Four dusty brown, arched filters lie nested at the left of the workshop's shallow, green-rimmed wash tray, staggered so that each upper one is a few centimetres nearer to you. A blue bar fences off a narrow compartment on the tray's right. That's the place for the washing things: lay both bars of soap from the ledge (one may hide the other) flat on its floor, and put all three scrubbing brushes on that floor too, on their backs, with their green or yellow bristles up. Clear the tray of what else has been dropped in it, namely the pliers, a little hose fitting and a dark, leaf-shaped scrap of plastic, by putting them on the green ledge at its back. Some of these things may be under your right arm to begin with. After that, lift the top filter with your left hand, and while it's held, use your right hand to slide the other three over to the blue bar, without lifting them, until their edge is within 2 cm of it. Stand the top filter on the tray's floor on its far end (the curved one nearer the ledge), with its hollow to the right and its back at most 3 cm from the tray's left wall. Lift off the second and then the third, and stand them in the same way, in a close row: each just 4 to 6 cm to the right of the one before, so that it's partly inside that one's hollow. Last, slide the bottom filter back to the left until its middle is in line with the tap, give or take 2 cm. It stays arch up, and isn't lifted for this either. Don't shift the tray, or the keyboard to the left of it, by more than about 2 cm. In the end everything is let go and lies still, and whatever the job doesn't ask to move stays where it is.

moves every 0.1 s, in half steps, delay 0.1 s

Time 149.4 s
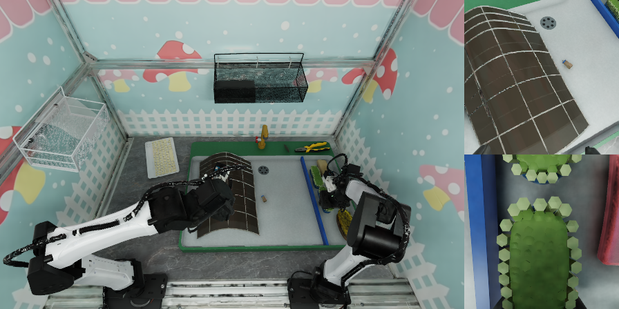C550 R602711358498596529600502502043 L495654334534570563591493458064

R506522490494502499490 L490504502505498511500
R506520489494502499490 L492504502504500509500
R505520487494502501490 L492504502502500510500
R503520487494502501490 L494502501502500508500
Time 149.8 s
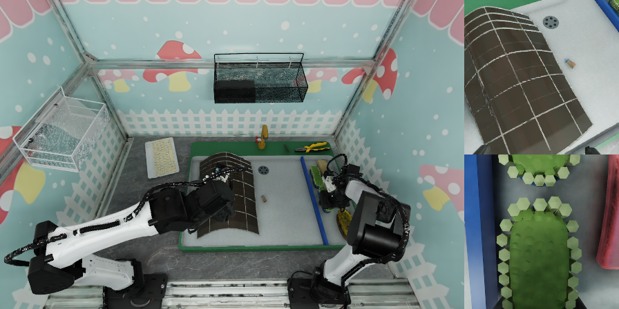C550 R603712358498596529600501502043 L495654334532570563591496458064

R503518487494502501490 L496502501501500506500
R503510493
R502502498
hold
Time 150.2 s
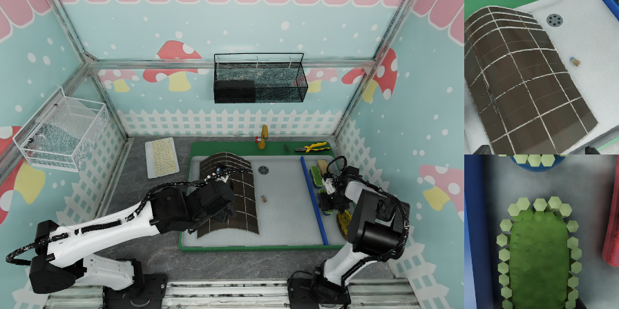C550 R603714356498596527600502501043 L494655334530571564591499458064

hold
hold
R500500500500500500514
R500500500500500500513
R500500500500500500510
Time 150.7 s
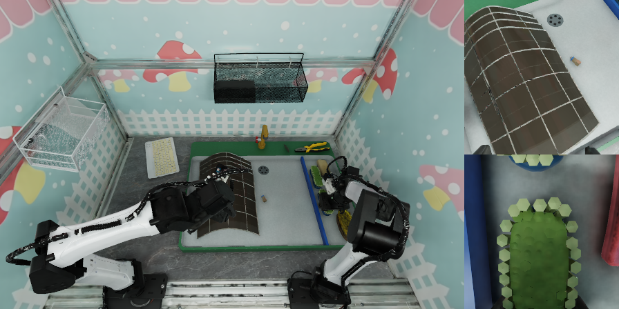C550 R603714357498596527600502501054 L494655334530571564591499458064

hold
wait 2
R498460498
R498420498
R471408498508494500500
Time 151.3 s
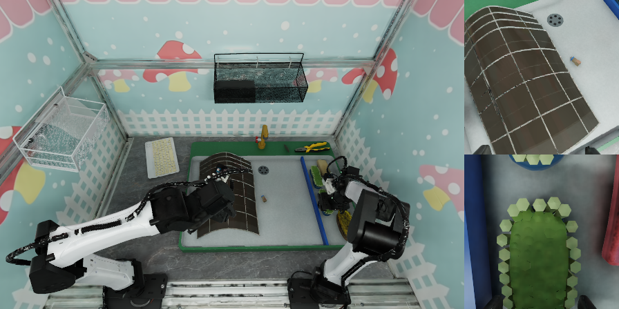C550 R603713356497597525600503501054 L494655334530571564591499458064

R445410502518490500500
R441446492513490503500
R421480486510488508500
R413498486513488512500
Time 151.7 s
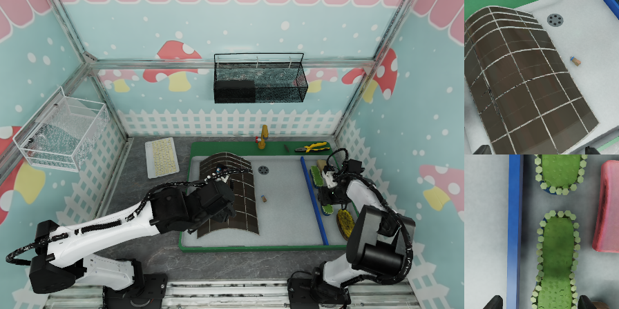C550 R598701357499594534600499506054 L494655334530571564591499458064

R407498487517488511500
R404484502527486511500
R407476514531488512500
R411480515531488512500
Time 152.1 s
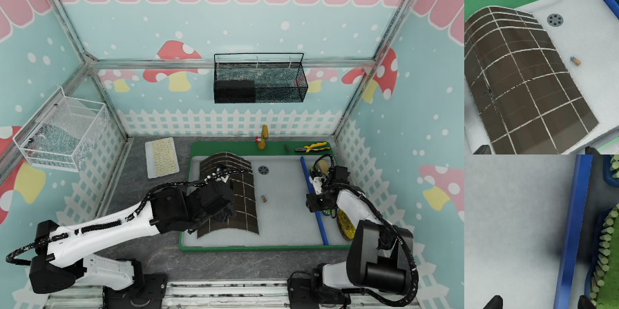C550 R583703353492592539599502516054 L494655334530571564591499458064

R409480514531488512500
R407480514531488512500
R411478513531490512500
R411478515531490512500
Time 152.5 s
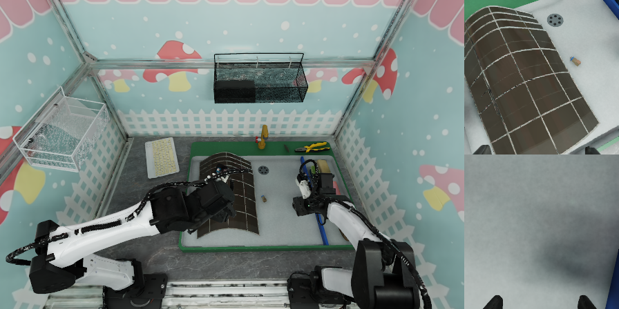C550 R568703352484586548596503527054 L494655334530571564591499458064

R416478516531492512500
R422478517531492510500
R445476518526498509500
R455474520524500509500
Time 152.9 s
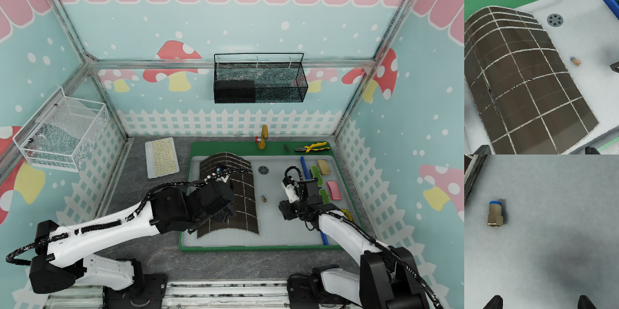C550 R557703351477581554594503535054 L494655334530571564591499458064

R459474519522502507500
R458476515520500508500
R462478514518500508500
R470478515518502506500
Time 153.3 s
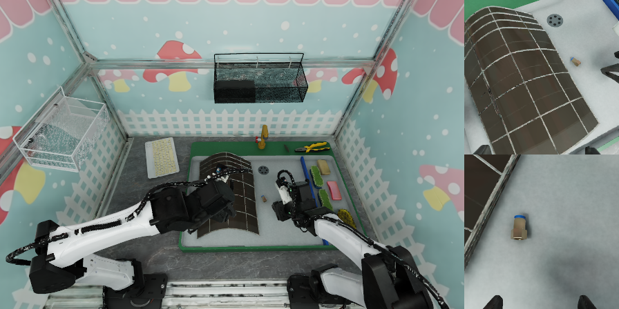C550 R551702352474577558593502538054 L494655334530571564591499458064

R474480514516502507500
R476480511516500507500
R478482511514500507500
R475482509513500505500
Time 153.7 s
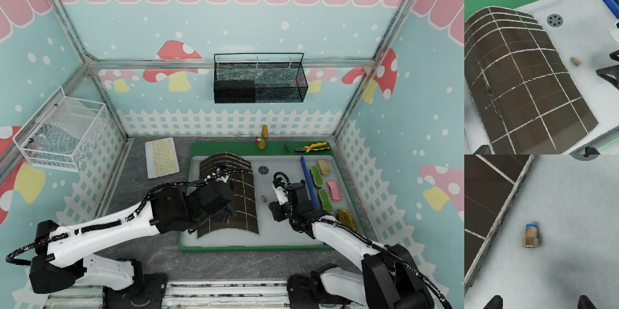C550 R547702352473575561592502539054 L494655334530571564591499458064

R477480509513500505500
R484482510511502506500
R490484510510504506500
R492484510508504507500
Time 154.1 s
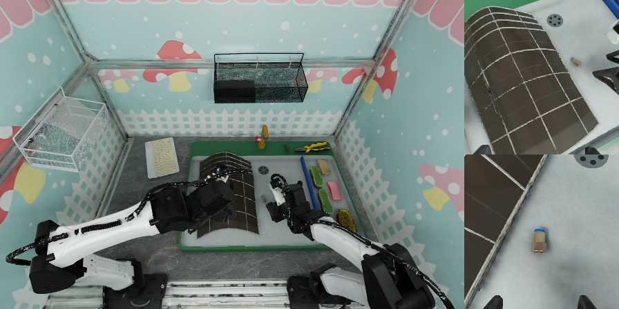C550 R545701352472573562591501541054 L494655334530571564591499458064

R492486508507502505500
R492486508507502505500
R493486508507502505500
R493488508505502505500
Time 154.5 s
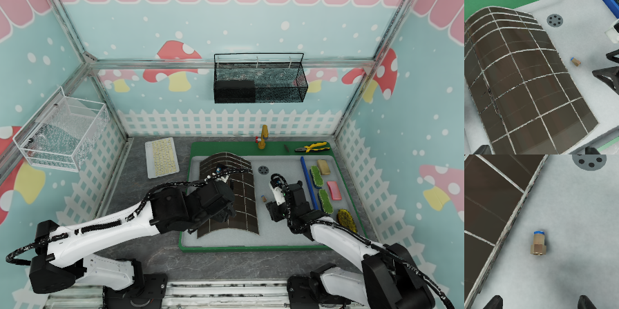C550 R545701353471572563592501540054 L494655334530571564591499458064

R497490505
R498494502
R498496500
hold
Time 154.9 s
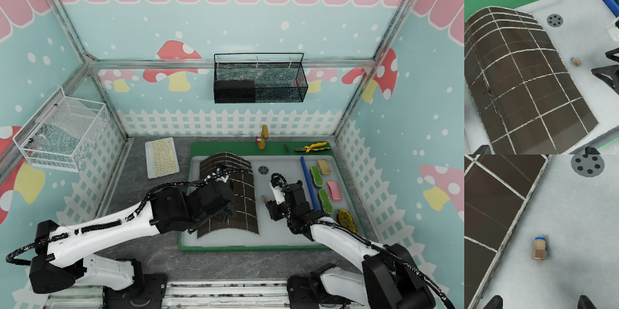C550 R544700354471570565592502539054 L494655334530571564591499458064

hold
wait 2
R492522518500502498493
R485542536500504498493
R479556545500504498490
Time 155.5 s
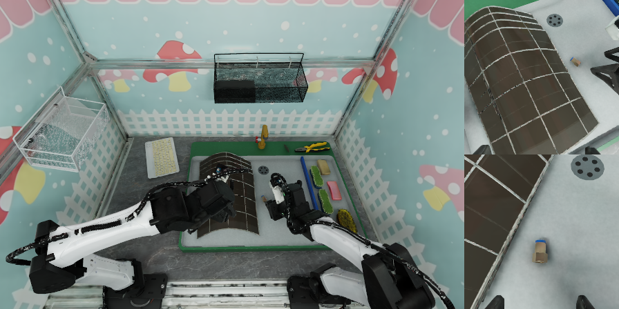C550 R543702355471571564592502539048 L494655334530571564591499458064

R484538540502504502494
R483518543509504504500
R483510543511502504500
R484518540507502503500
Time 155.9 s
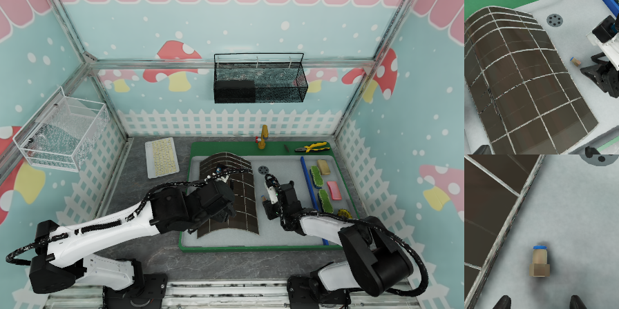C550 R542710359473572564593502538043 L494655334530571564591499458064

R487518534
R487508534507502503500
R487500534509502502500
R487500534507502503500
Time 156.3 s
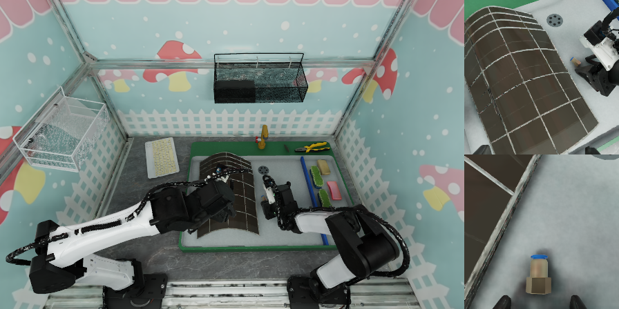C550 R541714361474572564593501537043 L494655334530571564591499458064

R488502531507500503500
R488506529
R489506527
R491502523
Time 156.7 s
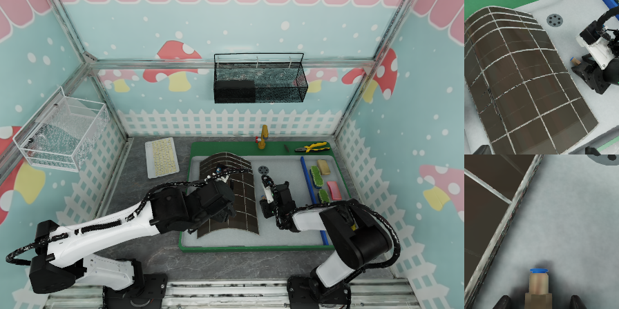C550 R540716363473571565593501537043 L494655334530571564591499458064

R494498518
R495500513
R497500513
R497500513
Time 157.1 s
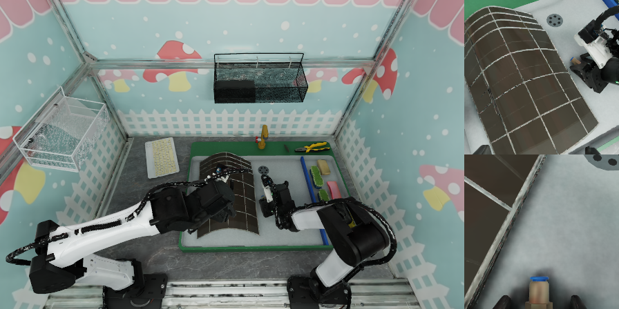C550 R539716364473570566593501537043 L494655334530571564591499458064

R496500511
R497500507
hold
hold
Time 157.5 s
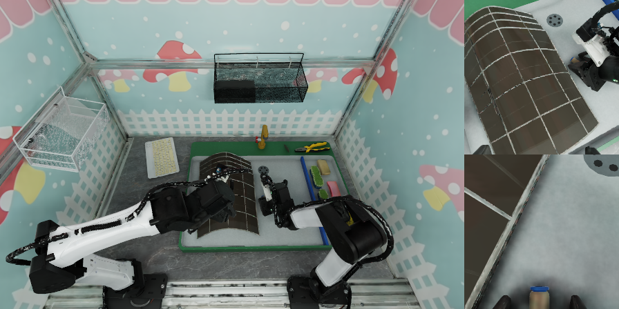C550 R539716366473570566593501537043 L494655334530571564591499458064

hold
R500500500498500500494
R500500500498500500494
R500500498498500500488
R501504496498500498488
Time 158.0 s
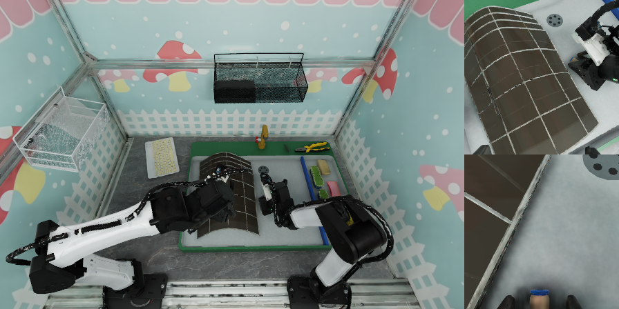C550 R539715366473569567593501537034 L494655334530571564591499458064

R501504496498500498488
R503504495498500498488
R503504495498500498488
R501502496498500500489
